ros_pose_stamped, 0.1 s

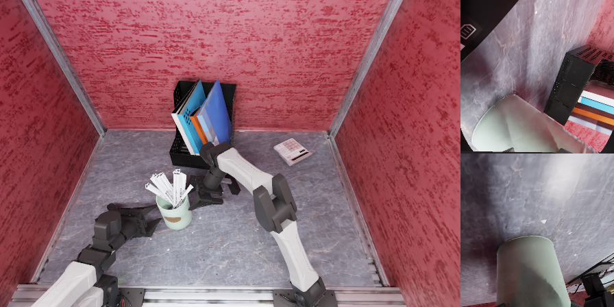R 299 83 108, -33 46 -82, -93 -32 19, 74. L 252 191 97, 81 -29 -51, 57 16 81, 52. Camera -125 -60 887, 64 -1 -77, 1 -100 1
right_pose: {position: {x: 0.2994, y: 0.0831, z: 0.1081}, orientation: {x: -0.763, y: 0.574, z: 0.283, w: 0.092}}
right_gripper: {position: 0.0737}
left_pose: {position: {x: 0.2518, y: 0.1912, z: 0.0974}, orientation: {x: 0.612, y: 0.617, z: 0.209, w: 0.448}}
left_gripper: {position: 0.0522}

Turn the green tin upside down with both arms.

right_pose: {position: {x: 0.2892, y: 0.1011, z: 0.1316}, orientation: {x: -0.774, y: 0.543, z: 0.305, w: 0.116}}
left_pose: {position: {x: 0.2525, y: 0.1780, z: 0.1247}, orientation: {x: 0.619, y: 0.583, z: 0.201, w: 0.487}}
left_gripper: {position: 0.0521}
